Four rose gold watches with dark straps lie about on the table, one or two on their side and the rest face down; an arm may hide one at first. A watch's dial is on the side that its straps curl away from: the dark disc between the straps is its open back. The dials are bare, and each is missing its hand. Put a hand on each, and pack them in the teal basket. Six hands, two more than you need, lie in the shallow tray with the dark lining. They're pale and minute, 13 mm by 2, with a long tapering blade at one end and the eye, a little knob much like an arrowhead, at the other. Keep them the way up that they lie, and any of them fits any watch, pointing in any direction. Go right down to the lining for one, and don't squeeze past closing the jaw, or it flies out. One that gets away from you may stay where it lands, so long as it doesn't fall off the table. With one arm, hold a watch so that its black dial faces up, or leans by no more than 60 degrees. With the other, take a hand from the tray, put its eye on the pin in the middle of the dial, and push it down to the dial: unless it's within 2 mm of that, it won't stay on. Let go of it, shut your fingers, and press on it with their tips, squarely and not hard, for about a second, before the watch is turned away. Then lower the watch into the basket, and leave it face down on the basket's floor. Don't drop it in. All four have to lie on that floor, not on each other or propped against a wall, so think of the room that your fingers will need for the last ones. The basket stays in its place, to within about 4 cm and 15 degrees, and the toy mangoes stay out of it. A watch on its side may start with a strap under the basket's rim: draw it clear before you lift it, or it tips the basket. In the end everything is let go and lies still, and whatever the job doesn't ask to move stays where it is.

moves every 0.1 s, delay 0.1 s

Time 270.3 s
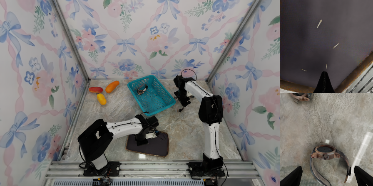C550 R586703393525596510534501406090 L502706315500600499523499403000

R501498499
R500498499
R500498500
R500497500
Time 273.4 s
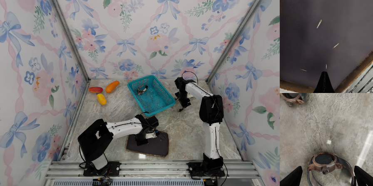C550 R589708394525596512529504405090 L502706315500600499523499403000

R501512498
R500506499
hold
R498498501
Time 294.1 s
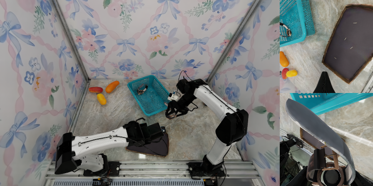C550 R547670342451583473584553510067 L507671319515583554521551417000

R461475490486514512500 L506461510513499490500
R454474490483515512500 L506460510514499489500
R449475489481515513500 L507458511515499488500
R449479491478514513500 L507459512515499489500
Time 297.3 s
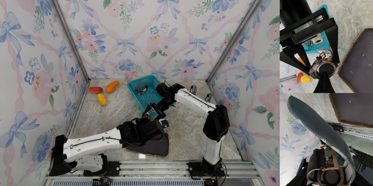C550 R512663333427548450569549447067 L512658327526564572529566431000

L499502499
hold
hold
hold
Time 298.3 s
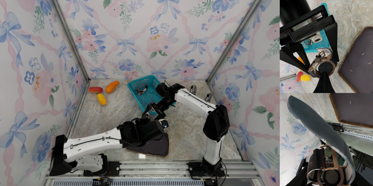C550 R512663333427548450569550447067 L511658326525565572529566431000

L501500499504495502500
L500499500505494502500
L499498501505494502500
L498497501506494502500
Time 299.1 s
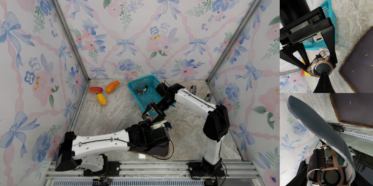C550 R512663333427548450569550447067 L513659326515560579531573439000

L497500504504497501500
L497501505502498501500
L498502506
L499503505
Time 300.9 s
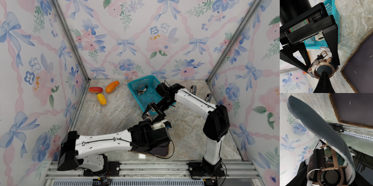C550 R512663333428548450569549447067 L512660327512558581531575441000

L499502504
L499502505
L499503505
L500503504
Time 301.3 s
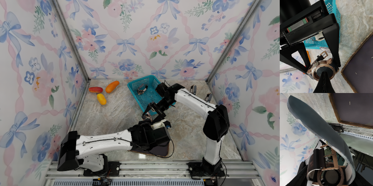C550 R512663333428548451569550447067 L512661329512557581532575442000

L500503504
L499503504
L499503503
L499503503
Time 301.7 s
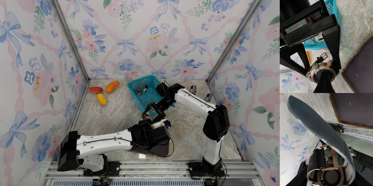C550 R512663333428548451569550447067 L513661330512557581532575442000

L498503502500500502500
L498503502
L498503502
L498503502
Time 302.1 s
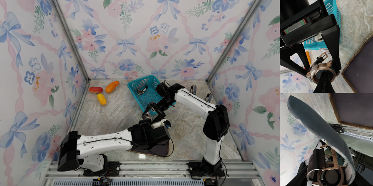C550 R512663333428549451569550448067 L513661330512557581531576442000

L498503502
L498503502
R500499499 L498502502
R500499498 L498502501
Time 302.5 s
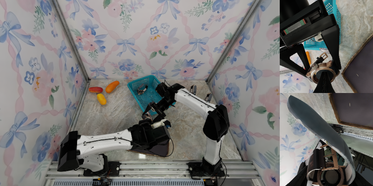C550 R512664333428549451569550448067 L513661330512557581531576443000

R500498498 L498502501
R500498498 L498502501
R501498498 L498502501
R501498498 L498502501
R500498498 L498501500
R500498497 L498502500
R500498497 L499501500500499501512
R500498498 L500500500500499501512
R500498497 L500500500500499501509
R500498496
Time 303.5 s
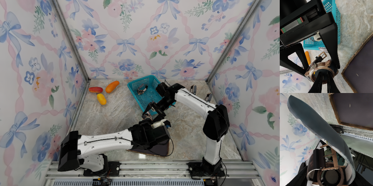C550 R512664334427549452569550447067 L513662330511558581531576442011

R500498496 L500496497
R500498496 L500494495
R500498496 L499492492
R500498497 L499489489
R500498498 L500490490
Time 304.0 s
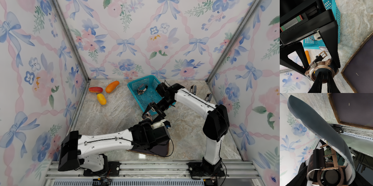C550 R512664333428548450569548447067 L512662329510558581530575442011

L501490493
R500499504 L503491496
R500500504 L504491496
R500500504 L504491496
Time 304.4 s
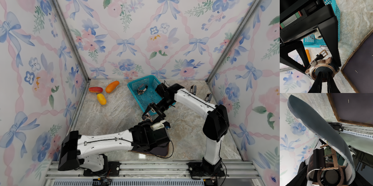C550 R512663332428548449570548446067 L511662328509558581531576442011

R500500504 L504491496
R500500504 L504492497
R501501504503501500500 L504493498501501497500
R501502504503501499500 L505494498500501497500
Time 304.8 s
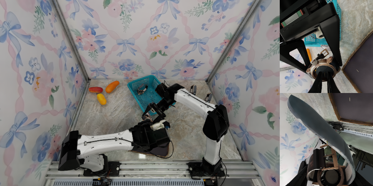C550 R511663332428546449569548446067 L511661328508558581530576443011

R501502504503501499500 L505495498500501497500
R500502504503501499500 L504496499500501497500
R500502503 L502499499
R501503503
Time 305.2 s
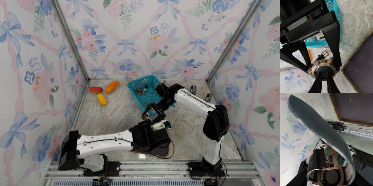C550 R511662332427546450569549447067 L512660328509557581531576443011

R501503502
R501503501
R501502500
hold
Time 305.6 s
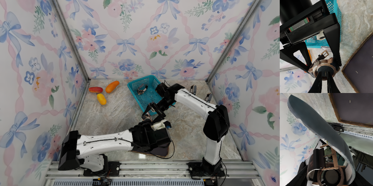C550 R512663332428548450569549447067 L512659328510557582532576443011

hold
hold
L499503499
L500503500
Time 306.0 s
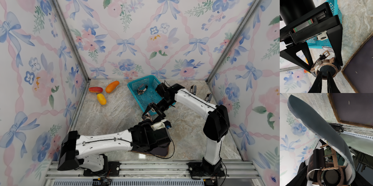C550 R512663332428548450569549447067 L512659328511557582533576443011

L500503500
L500502500
hold
L499503501500500501495
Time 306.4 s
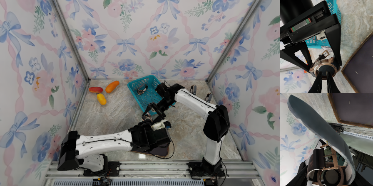C550 R512663332428548450569549447067 L512659327511557581532576443011

L499505501500500500495
L499505502500500500495
L500503503
L501500503
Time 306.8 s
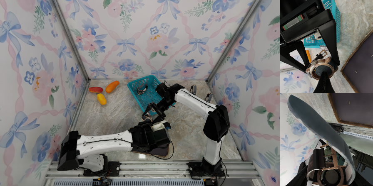C550 R512663332428548450569549447067 L512661327511558581530576442000

L501499504
L499499503
L499499503
L498499503
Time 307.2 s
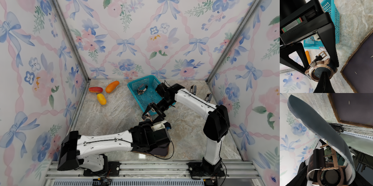C550 R512663332428548450569549447067 L513661328512557581530576442000

L498499503
L498499502
hold
hold
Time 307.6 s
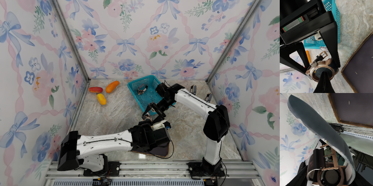C550 R512663332428548450569549447067 L512661328511557581531576443000

hold
hold
L500499501
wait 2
L501499501
L501500502
L501500502
L501500502
L502501502
L502501503
L502502504
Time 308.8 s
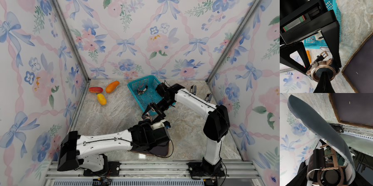C550 R512663333428548451569549447067 L512661329511557581531576442000

L502503504
L502503504
L501503503
L501503502
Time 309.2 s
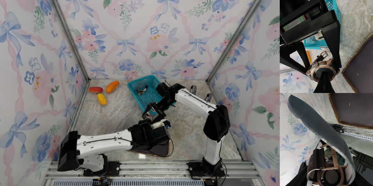C550 R512663333427549452569549447067 L512661330511557581531576442000

R499500498 L501502502
R499499498 L501502502
R499499498 L501502502
R499499498 L501502501
R499499498 L501502501
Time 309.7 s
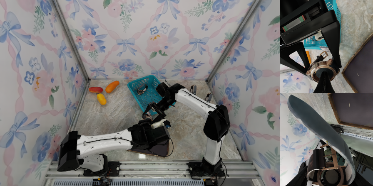C550 R512664333428549452569549447067 L512662330511557581531576442000

R499499498 L501502501
R499499498
R499499498
R499498498
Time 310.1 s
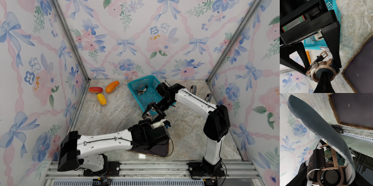C550 R512664333428549452569549447067 L512662330511557581531576442000

R499498498
R499499499 L500495491
R499499500 L499489482
R501497507506499501500 L497483471498500501500
R502495517513499500500 L495478464498500503500
R505495530523500499500 L492481470497500504500
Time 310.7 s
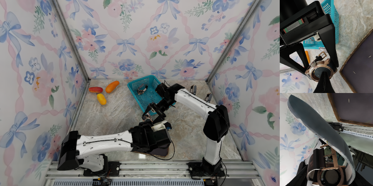C550 R511661332428548450569550448067 L514659324514559580531574440000

R508497538528501497500 L488488478497500506500
R510504542531502495500 L487497486496501507500
R512506546533503493500 L490502488495502508500
R513508551534503493500 L495506489492504508500
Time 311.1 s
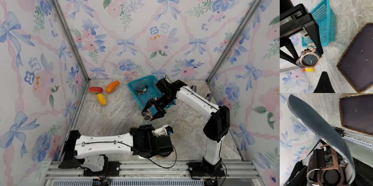C550 R512658337429557459570560462067 L512658319511562578528573438000

R513507555536503493500 L498508490490506508500
R511510560538503493500 L500511491488508508500
R510514564538503493500 L501513492488510509500
R510517568538503493500 L503515493487511509500
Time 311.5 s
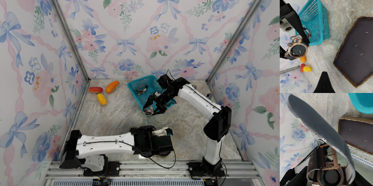C550 R513660346431568473573566479067 L512662318511570571521568430000

R510518573539503493500 L505518492487513509500
R511521577539503492500 L505520492486513509500
R511524579539503491500 L504521492486514509500
R512528580538504490500 L503522491486513509500
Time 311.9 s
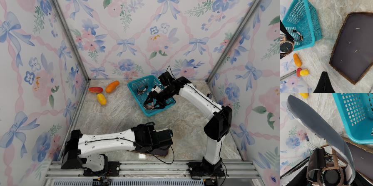C550 R515662358433574492574567500067 L514667318512579561510560421000

R511525567529504492500 L502516491490511508500
R513527566529505491500 L502516490490511507500
R512524555522505493500 L500511491493508506500
R514526561526505492500 L499514492491508507500
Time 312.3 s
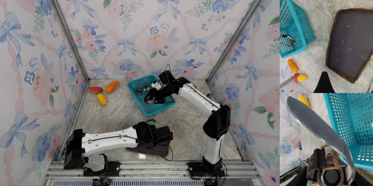C550 R516666368436577507577562515067 L515671318513584553501553415000

R515527567529505491500 L499516492490509508500
R516530574533505489500 L499520492488511508500
R517530578535505489500 L500521491487512508500
R514529579536504488500 L500522490486512508500
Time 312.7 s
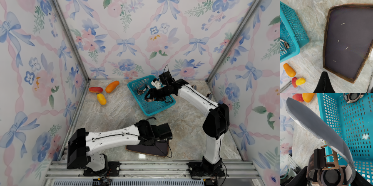C550 R518672378440577521579554529067 L515676318511589544492545411000

R513525580537504489500 L500523490486513508500
R508523580538504489500 L500524490485513508500
R506522579538505489500 L499524490485514508500
R503525576536505489500 L499526489483515508500
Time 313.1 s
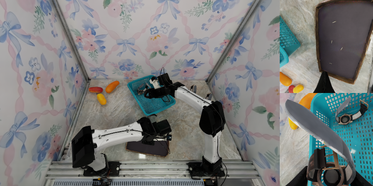C550 R517680392444574537580539545067 L515683318509594532482533407000

R501528572534506490500 L499528488482516509500
R504522561529507492500 L498523487485514507500
R506526552524508495500 L498524487485515507500
R505529544520508497500 L498524487484515507500
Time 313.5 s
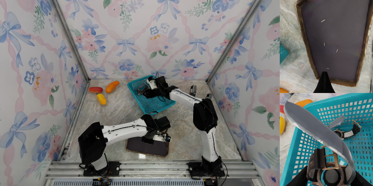C550 R515690403447569550581524553067 L515691318505598519470520407000

R505531541517508498500 L497525488484514507500
R506534537514508498500 L496528487485513507500
R508532533512509498500 L497526486487511505500
R510523530511509499500 L497521486489509504500
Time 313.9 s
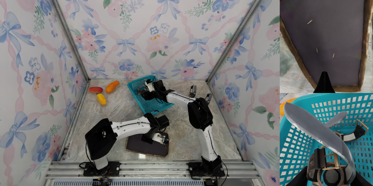C550 R513700407447567552581520555067 L515700319502600508460508409000

R510518529511509500500 L496518487491507503500
R510516528511509500500 L497515488493505502500
R511514527511509499500 L497510489495504502500
R512516525510509499500 L497506489495503502500
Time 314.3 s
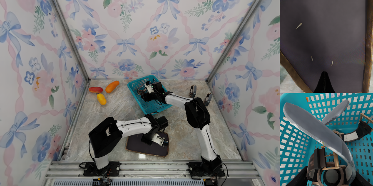C550 R512704409447566553581520556067 L515706318501600504457504410000

R513516524509509499500 L497503489495503502500
R513513524509509499500 L496501489495502503500
R513513524509509499500 L494501488495502503500
R513514523509509499500 L494501488495502504500
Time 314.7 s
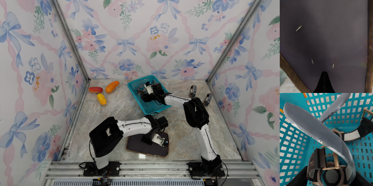C550 R512706409447565554581520556067 L516706318502600504456504410000

R514514523508509498500 L494501489495502504500
R514516523508509498500 L494501491496501503500
R514515523508509498500 L497500494498501502500
R514513523509509499500 L499498497
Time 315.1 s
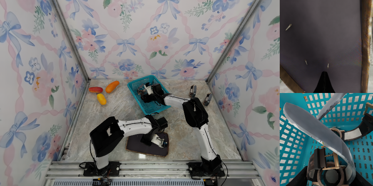C550 R512708409447566553581520556067 L514707316499600500455499411000

R514510523509509499500 L500498499
R514510522508509499500 L501498500
R514510522508510498500 L502498500
R515510522508510498500 L502498501
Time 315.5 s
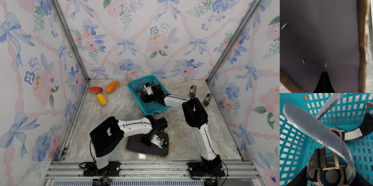C550 R512709409446565554580520556067 L514707316498600499455498411000

R515510522508510498500 L502498501
R514509519507509498500 L502499501
R512509514504507498500 L502499502
R511509509502506498500 L502499502
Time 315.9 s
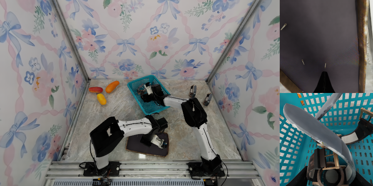C550 R512709413448561559582517555067 L514707316498600499455498411000

R510509507501505498500 L502499502
R510509505500505498500 L502499502
R509508503499504498500 L502499502
R508509502499503498500 L502499501
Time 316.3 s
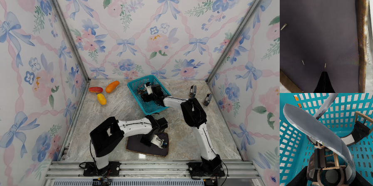C550 R512709414449560562583516553067 L514707316498600499455498411000

R508509501498503498500 L502499501
R507508500498502498500 L502499502
R507508500498502498500 L501499501
R507508500498502498500 L501499501
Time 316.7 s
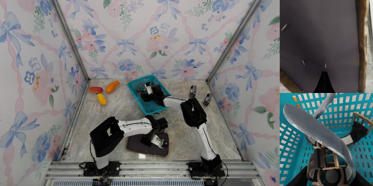C550 R513709414450559563584515553067 L514707316499600499455499411000

R507508499498501498500
R506508499497501498500
R506504499497501498524
R506500499497501498524
R504497499498501499515
